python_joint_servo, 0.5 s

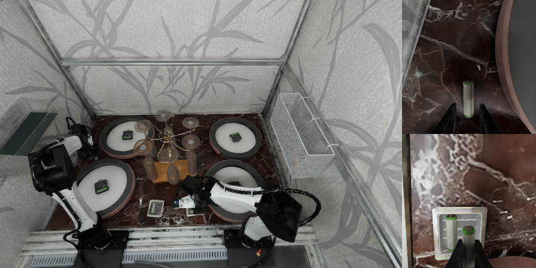R joints 58 81 41 -36 -1 -40, 136 -80 40, 12 22 -97, 98 13 15, 14. L joints 22 114 76 -32 -4 0, 408 478 39, 30 19 -94, 39 -92 -6, 29. Camera -139 -90 904, 63 -2 -78, -1 -100 1
right.servo_j([1.019, 1.406, 0.708, -0.623, -0.012, -0.700])
right.gripper.move(0.014)
left.servo_j([0.383, 1.994, 1.335, -0.558, -0.063, -0.003])
left.gripper.move(0.029)

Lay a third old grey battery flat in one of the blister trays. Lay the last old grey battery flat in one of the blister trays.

right.servo_j([1.026, 1.430, 0.681, -0.559, 0.006, -0.665])
right.gripper.move(0.000)
left.servo_j([0.386, 2.038, 1.305, -0.478, -0.061, 0.004])
